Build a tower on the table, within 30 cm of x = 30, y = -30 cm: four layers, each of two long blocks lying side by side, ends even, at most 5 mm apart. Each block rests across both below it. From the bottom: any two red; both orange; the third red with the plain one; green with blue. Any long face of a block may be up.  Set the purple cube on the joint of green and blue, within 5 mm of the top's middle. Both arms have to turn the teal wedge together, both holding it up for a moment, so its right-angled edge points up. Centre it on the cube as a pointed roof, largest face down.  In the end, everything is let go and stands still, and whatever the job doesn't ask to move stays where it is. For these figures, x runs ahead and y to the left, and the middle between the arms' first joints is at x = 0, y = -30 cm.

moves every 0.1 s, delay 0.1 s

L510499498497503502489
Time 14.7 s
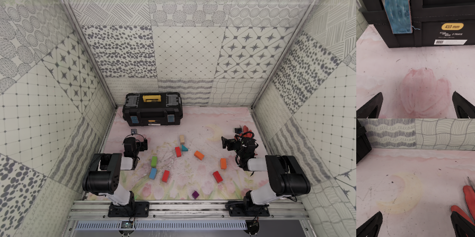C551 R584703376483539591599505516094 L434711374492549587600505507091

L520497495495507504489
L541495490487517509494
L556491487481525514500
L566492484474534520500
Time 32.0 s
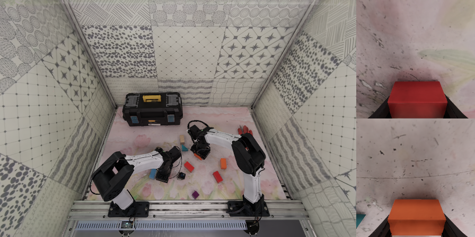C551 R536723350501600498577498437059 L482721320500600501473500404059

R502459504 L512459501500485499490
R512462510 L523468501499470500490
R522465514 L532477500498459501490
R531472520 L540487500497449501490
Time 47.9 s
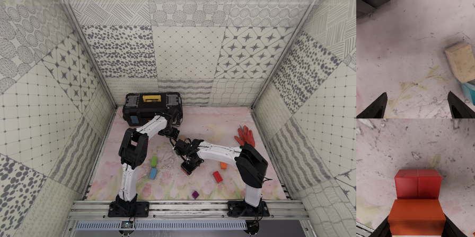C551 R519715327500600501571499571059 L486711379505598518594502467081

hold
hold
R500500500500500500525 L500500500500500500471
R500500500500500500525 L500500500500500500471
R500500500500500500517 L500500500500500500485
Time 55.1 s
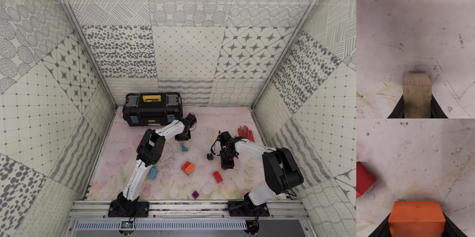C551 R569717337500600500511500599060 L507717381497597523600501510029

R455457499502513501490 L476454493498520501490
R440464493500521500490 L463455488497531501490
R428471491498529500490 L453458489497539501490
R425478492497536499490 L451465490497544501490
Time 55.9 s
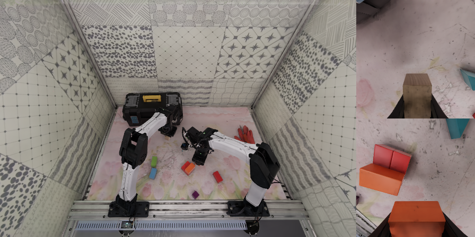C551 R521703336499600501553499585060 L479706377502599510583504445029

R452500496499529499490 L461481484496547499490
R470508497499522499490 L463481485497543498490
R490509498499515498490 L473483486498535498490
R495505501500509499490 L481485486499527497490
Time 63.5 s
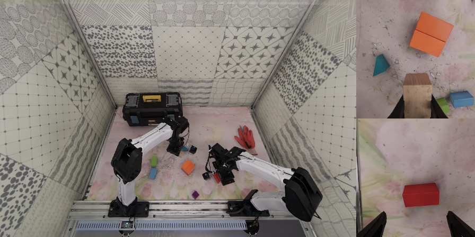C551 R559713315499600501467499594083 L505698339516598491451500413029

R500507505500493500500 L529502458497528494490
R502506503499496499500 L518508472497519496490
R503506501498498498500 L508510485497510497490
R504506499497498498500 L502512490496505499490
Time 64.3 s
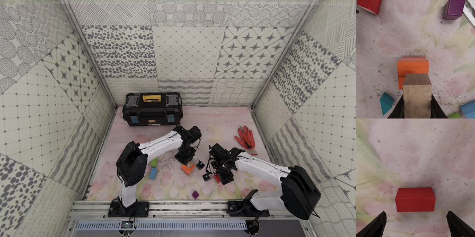C551 R559715317499600502462498592083 L514700330518598488431503428029

R501501498 L498503491496501500490
R501500498 L498503491496501500490
L498502492496501500490
L498501494497501500490
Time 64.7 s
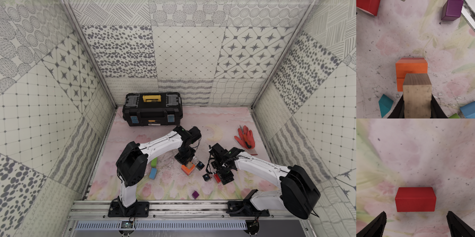C551 R559715317499600501461499592083 L514700329518597485430502429029

L499500496
L498500497
L498500498
L498500498
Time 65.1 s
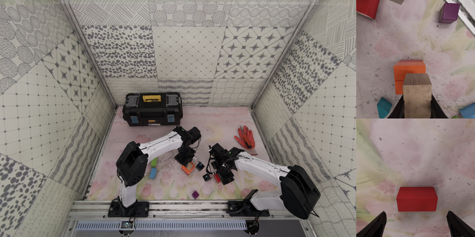C551 R559715317499600501461499592083 L514701328518597484430501429029

hold
hold
hold
hold
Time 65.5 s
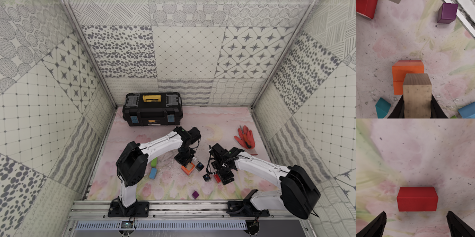C551 R559715316500600500461499592083 L514701327517597483430500429029

hold
R499504501 L500503501
R499509501 L500508502
R499515501 L500513502
R498519501 L502516503
R497518503 L504516505
R495516505 L506515506
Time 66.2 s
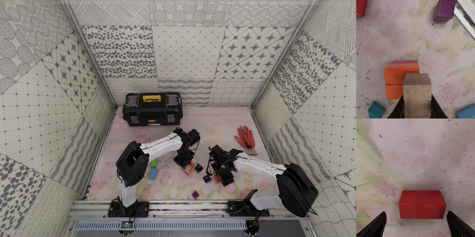C551 R560720315501600498462502592083 L512705326516597482430498429029

R494511506503500502500 L506512507
R495508506502500502500 L506510507
R495505505 L505508506
R496503504 L504506505
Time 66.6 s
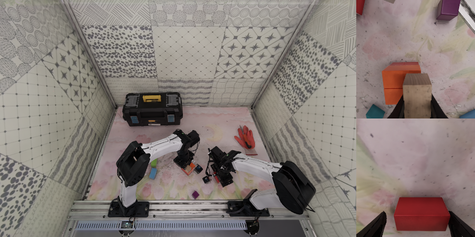C551 R560723316500600500462501592083 L513707327517597483430500429029

R497503503 L503505505
R498502502 L503505505
R498502502 L503505505
R498502501 L503504504
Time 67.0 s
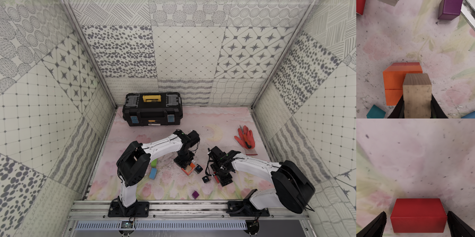C551 R559723316500600500462500592083 L513707327517597483429500429029

L502502502
L501500501
hold
hold
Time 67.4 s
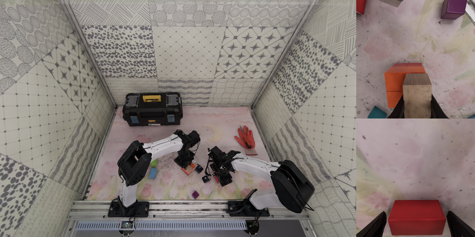C551 R559723317499600500462499592083 L514708327518597483429501429029

hold
R500500499500500500469 L500500500500500501524
R500500499500500500469 L500500500500500501524
R500500499500500500483 L500500501500500500516
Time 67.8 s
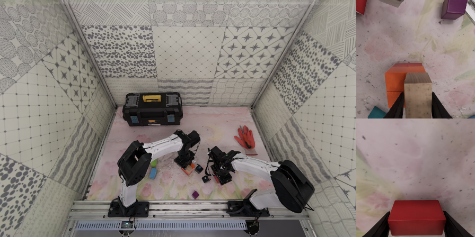C551 R559723317499600500462499592060 L514708327518597483429501429051

R500500500500500500493
R500500500500500500493
R500500500500500500493
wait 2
L500485500
L500471500
L488464499500489502500
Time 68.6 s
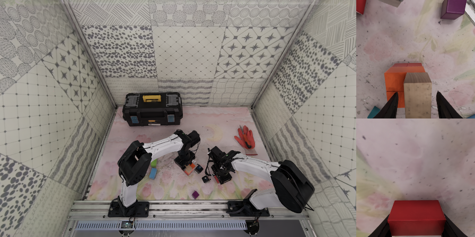C551 R559723317499600500462499592060 L514706328518597483429501429051

L475464497499479503500
R500485500 L454476493497460506500
R500471500 L441485493497445508500
R492458503501497500490 L436496493497434510500
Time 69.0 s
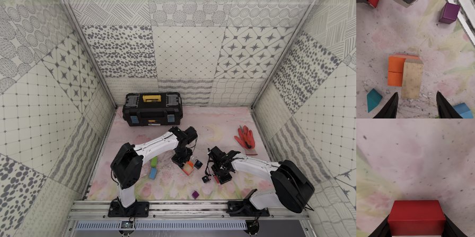C551 R560722316500600499462501592059 L504699326518597486452497413051

R484450508502495501490 L442501496498428511500
R467450514501490500490 L448504499499425510500
R456453516499485498490 L450505502500423510500
R443459521498481497490 L449509503501422510500
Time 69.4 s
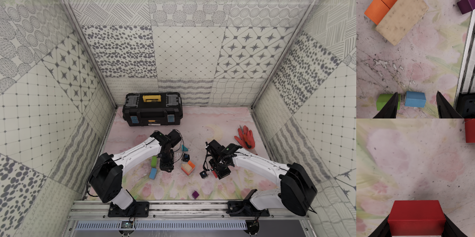C551 R546705323497600503452496587059 L483700323512599494528491405051

R438465524498479497490 L448512503501421510500
R439472523498479497490 L450523502501423510500
R441476522499480497490 L452532502502424510500
R459490514499485497490 L466533504503440508500
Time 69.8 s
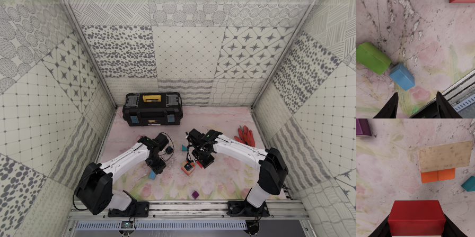C551 R526697332496600502437496577059 L468707321504600495581494442051

R476502507498489497490 L478529507505454506500
R494508500498493496490 L491517511507471503500
R499506499499496497490 L496511511506483502500
L497506509505490502500
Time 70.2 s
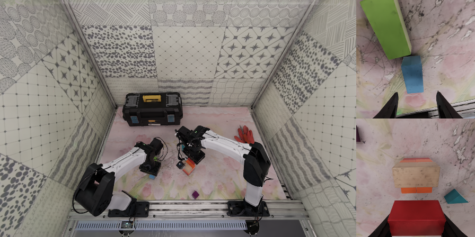C551 R520699334499600500431499572059 L464714320501600496596498474051

R498498500 L497504506504493502500
R498498500 L495503504503495502500
R498498501 L495502503503496502500
R498498501 L495502502503497502500
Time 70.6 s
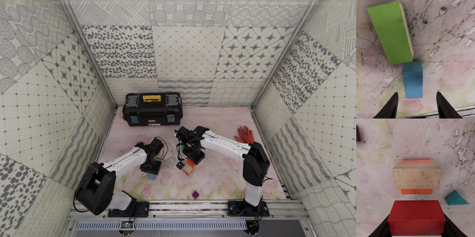C551 R520699333499600500430499571059 L464715321501600497597498476051

R499498502 L495502502502497502500
R499498502 L495501502502498502500
R500498502 L497500502502498501500
L498499501
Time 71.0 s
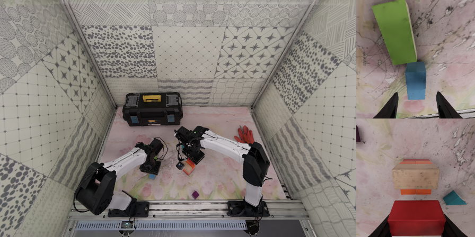C551 R519699333498600500429498571059 L463716322499600498598500478051

hold
L500498501
hold
hold
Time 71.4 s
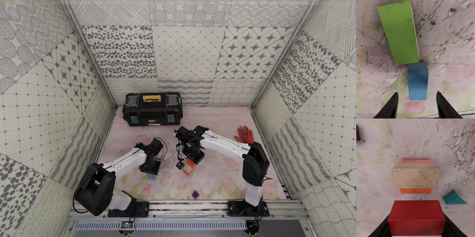C551 R520699334499600501429499571059 L463715322499600499598501479051

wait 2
R500507500 L501504500
R499513499501501499490 L502509499
R499520499 L502515499
R499527498 L501519499
R498524497 L502519500
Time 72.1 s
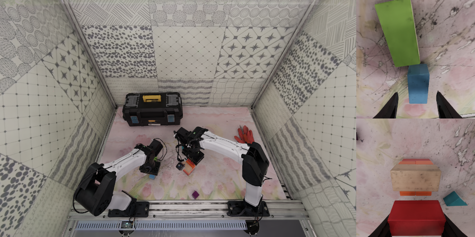C551 R520702333501600501429500570059 L462718321499600500598501479051

R496519498 L502518501
R495511498 L503513502
R496508498 L502510501
R498508497 L502507500
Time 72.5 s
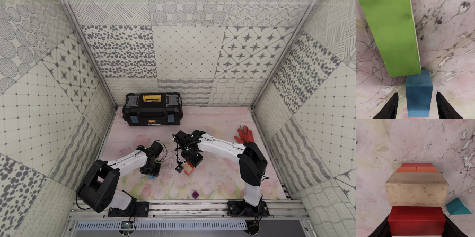C551 R518705333500600502428499570059 L463722322500600500598500479051

R499509496 L501506499
R500509497 L501505499
R500508498 L500505498
R501507498 L500504497
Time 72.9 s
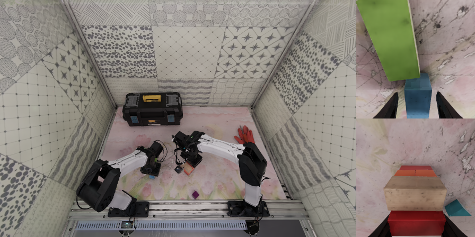C551 R517706332500600502428499570059 L463722322500600501598500479051

R501506498 L500504497
R501506498 L500504497
R502506499 L500503498
R502505499
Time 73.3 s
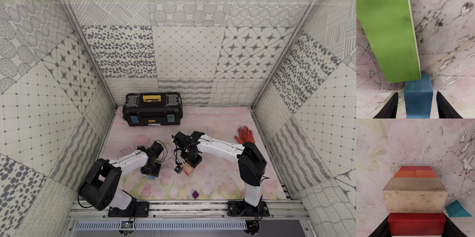C551 R518707332500600502429499570059 L463723321499600500598501479051

R501503499
hold
hold
hold
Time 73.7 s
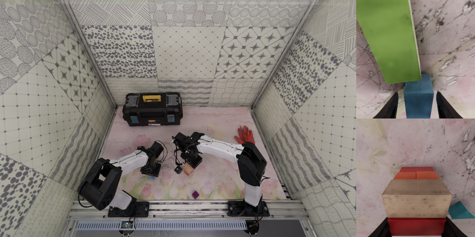C551 R518708332500600501430499571059 L463723321499600500598501479051

hold
R500499500500499500524 L500500500500500500468
R500499500500499500524 L500500500500500500468
R500499500500499500516 L500500500500500500484
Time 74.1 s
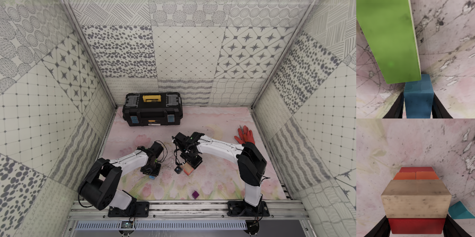C551 R518708332500600502430499571081 L463723322499600500598501479028

L500500500500500500492
L500500500500500500492
L500500500500500500492
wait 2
R500485500
R500471500
R506464493501505501500
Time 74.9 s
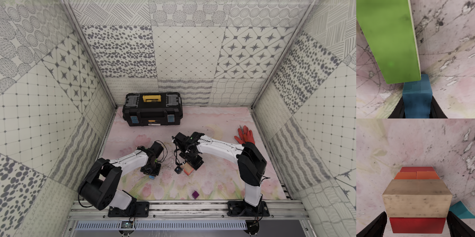C551 R518706332501600501430500571082 L463723322499600500598501479028

R513464484501510502500
R531477465501524503500 L500480500
R542488452501535505500 L500461500
R547500447502546507500 L507447501500503500490
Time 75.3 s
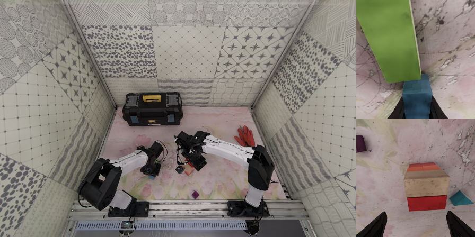C551 R526699323500600502441498581082 L462721321498600498598501479028

R540504451505553510500 L514442503501505499490
R533509457506557512500 L531447499499511500490
R530511461506558513500 L545451495497516502490
R527514466506553512500 L560457496497520502490
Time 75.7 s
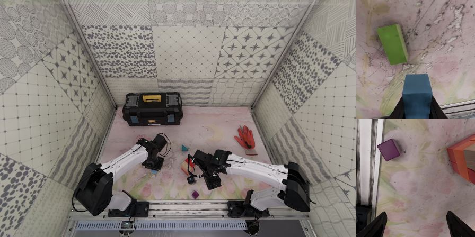C551 R542703304497600507483493598082 L473704324501600502595500469028

R525516469505549511500 L567463498497522502490
R516514479504539509500 L568469499498523502490
R510511487503531508500 L570471500498524502490
R501505497503521507500 L568476501499522502490
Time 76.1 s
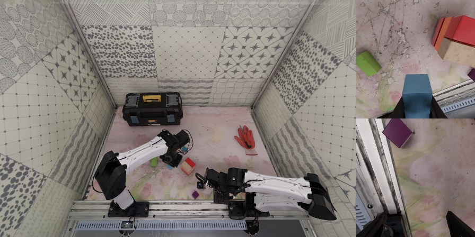C551 R551708294495599512518489598082 L498694326501600501584500446028

R497502501503514506500 L565480501499521502490
R495499504502509505500 L544492498498516503490
R494498504502506504500 L526502497498512503490
R495498504502504504500 L506505495498507503490
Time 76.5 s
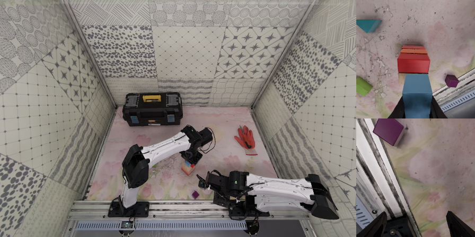C551 R551709293495599513527489596082 L517692328500600501574500433028

R495498504502504504500 L501503497499505502490
R496499503502503503500 L502498497500504500490
R497499502 L502498497500503500490
L501498498500503500490
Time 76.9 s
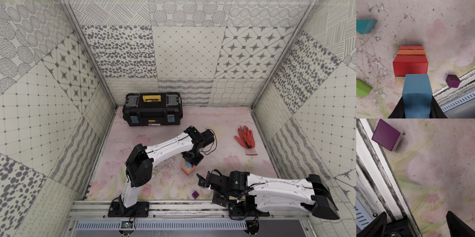C551 R550708294492599515531488594082 L517693328499600500573501432028

L501498498500503500490
L501498498500503500490
L501498498500503500490
L501498498
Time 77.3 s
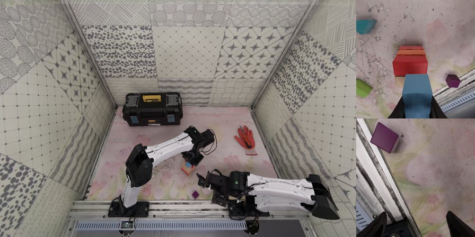C551 R550708294492598515531488594082 L517693327499600500572501431028

L501498498
L501498499
L500498500
L500498500
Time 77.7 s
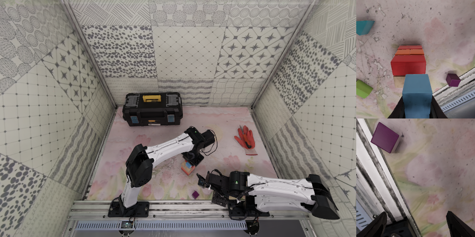C551 R550708294492598515531488594082 L517693327499600500571501429028

L501498501
L501498501
L501498501
hold
